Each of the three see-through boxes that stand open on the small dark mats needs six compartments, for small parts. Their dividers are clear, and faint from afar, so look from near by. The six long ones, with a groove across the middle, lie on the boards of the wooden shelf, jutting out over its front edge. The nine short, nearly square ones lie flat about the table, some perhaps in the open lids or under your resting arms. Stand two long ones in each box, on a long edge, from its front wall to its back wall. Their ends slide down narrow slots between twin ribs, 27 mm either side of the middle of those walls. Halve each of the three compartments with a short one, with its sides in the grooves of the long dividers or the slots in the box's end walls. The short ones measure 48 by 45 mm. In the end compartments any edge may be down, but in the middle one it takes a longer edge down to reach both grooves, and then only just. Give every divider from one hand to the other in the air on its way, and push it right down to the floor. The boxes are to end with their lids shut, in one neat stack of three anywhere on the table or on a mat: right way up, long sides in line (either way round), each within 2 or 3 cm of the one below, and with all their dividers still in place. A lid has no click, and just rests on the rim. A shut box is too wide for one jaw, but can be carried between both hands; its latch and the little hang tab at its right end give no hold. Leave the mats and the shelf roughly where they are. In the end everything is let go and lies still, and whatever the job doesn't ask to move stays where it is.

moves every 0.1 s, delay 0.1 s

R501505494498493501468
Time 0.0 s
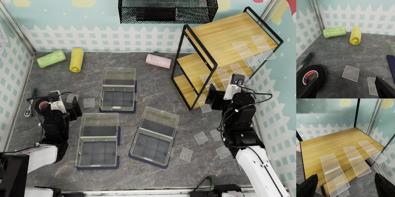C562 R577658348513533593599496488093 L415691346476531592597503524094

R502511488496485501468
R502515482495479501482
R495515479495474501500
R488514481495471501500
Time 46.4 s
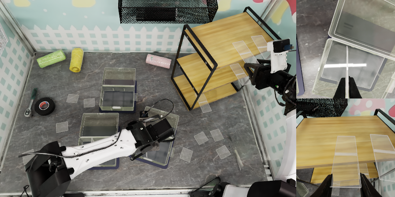C562 R592632355469541586594500534044 L505700304507596526600492501006

R500500500499500500460 L501498500502526506494
L501498500503526506494
L501497501502519504494
L501497501501512502494
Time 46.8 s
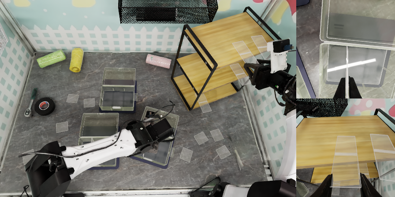C562 R592632355469541586594501534044 L505700304507596526597499475006

L502496501501506501494
L502496501
L502496501
L502496501
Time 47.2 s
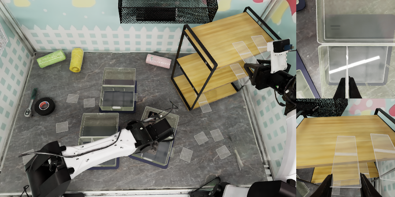C562 R592632355469542585594501534044 L505700304507596526596501471006

L502496501
R501500502 L502496501
R501500502 L502496501
R501501502 L502497501
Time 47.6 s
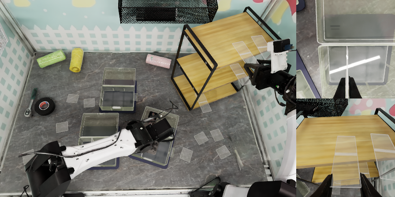C562 R592631355469542585594501534044 L505700304507596526595501470006

R501501502 L501498500
R501501501
R501501501
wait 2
L500502500
L500505499
L500505499
L500508500
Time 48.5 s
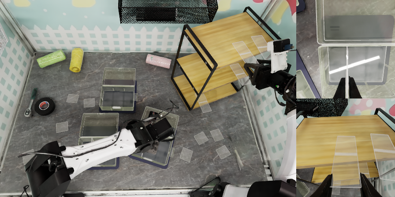C562 R592631355469542585594501534044 L505700304508596526595500470006

L500510499
L499513499
L499515499
L499514499
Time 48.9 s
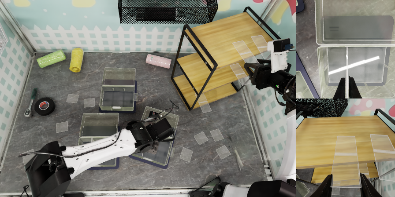C562 R592631355469542585594501534044 L505700305508596526595500470006

L499512499
L499510499
L499510499
L499510499
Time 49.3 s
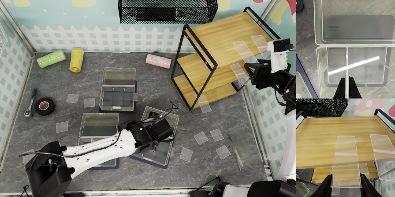C562 R592631355469542585594501534044 L505701305509596526595500470006

L499509499
L499507499
L499506499
L499506499
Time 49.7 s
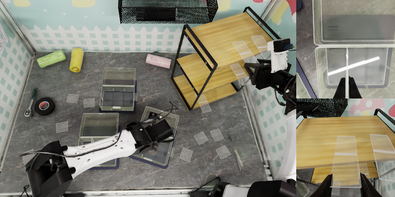C562 R592631355469542585594501534044 L505702305509596527595500470006

L499505499
L499505499
L499505499
L499505499
L499505499
L499505499
L499505499
L499505499
L499505499
L499504500
L498502500
L498503500
L498503500
L497504500
L497504500
L498506500
L499507499
L499507499
L499507499
L499507499
L499507499
L499507499
L499507499
L499507499
L499507499
L499507499
L499507499
L499507499
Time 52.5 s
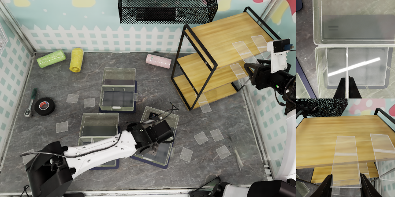C562 R592632355469542585594501534044 L506702305508596528595500470006

L499507499
L499507499
L499501500
L499495501500500500494
L499493501
L500490501
L499488501499500500494
L498487500498500500494
L498487500
L499487501
L500487502
L500487502
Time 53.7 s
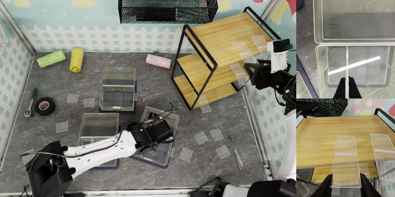C562 R592632355469542585594501534044 L505702304507596526595501470006

L500487502
L501487502
L500489502
L500492501
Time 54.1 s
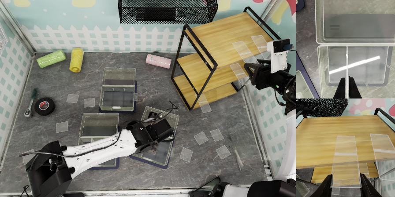C562 R592632355469542585594501534044 L505700305508596526596500470006

L499495500
L500495500
L501495500
L502495501
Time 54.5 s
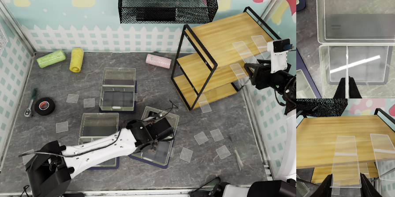C562 R592632355469542585594501534044 L505700304507597525595501470006

L502496501
L502496501
L501496501
L501496500
L501497500
hold
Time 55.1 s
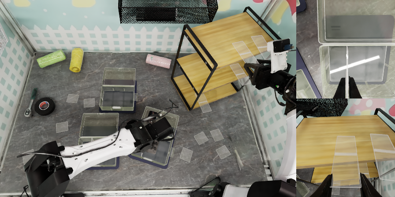C562 R592632355469542585594501534044 L505699304508596526595500470006

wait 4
L502502499
L502502498
L502502498
L502502498
L501503498
L501502499
L500503499
L500503499
L500503499
L500502499
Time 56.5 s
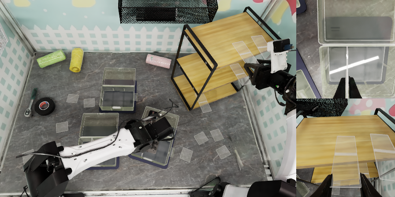C562 R592632355469542585594501534044 L505699305509596526595499470006

L500503499
L499503499
L499503500
L499503500
L498503500
L499503499
L499503499
L499503499
L498503500
L498503500
L498503500
L499502500
L499502500
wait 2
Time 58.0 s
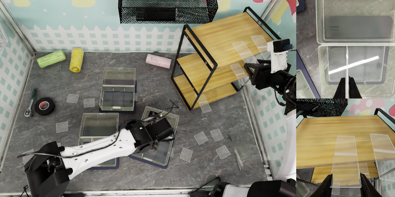C562 R592632355469542585594501534044 L505699304509596526595500470006

hold
hold
L499501500
L499502500
L499502500
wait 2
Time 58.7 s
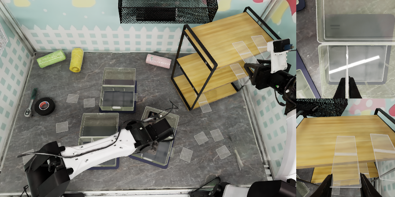C562 R592632355469542585594501534044 L505700304508596526595500470006

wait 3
L501502501
L501504501
L501507501
L501508501
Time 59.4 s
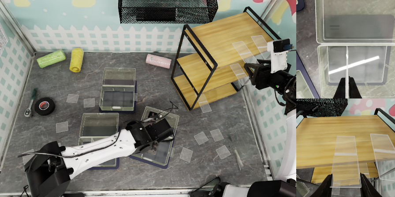C562 R592632355469542585594501534044 L505701304508596526595500470006

L501508501
L501508501
L501505500
L501503500
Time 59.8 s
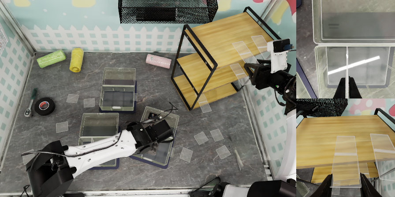C562 R592632355469542585594501534044 L505703304508596526595500470006

hold
hold
hold
hold
